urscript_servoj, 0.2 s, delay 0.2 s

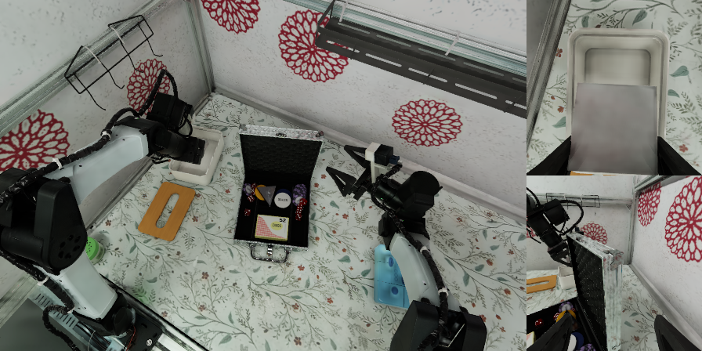R joints 15 148 114 36 -64 4, 560 13 194, 18 98 3, 98 -18 -1, 75. L joints 14 109 81 -37 -3 -4, 437 410 103, 42 14 -90, 29 -96 -1, 73. Camera 154 -3 764, 42 24 -87, 49 -87 -1
servoj([0.2647, 2.5891, 1.9836, 0.6327, -1.1090, 0.0754]) # right
rq_move(47) # right
servoj([0.2377, 1.8971, 1.4058, -0.6443, -0.0485, -0.0627]) # left
rq_move(55) # left

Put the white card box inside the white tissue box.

servoj([0.2637, 2.5823, 1.9770, 0.6180, -1.1056, 0.0727]) # right
rq_move(45) # right
servoj([0.2361, 1.8875, 1.4036, -0.6321, -0.0506, -0.0630]) # left
rq_move(73) # left
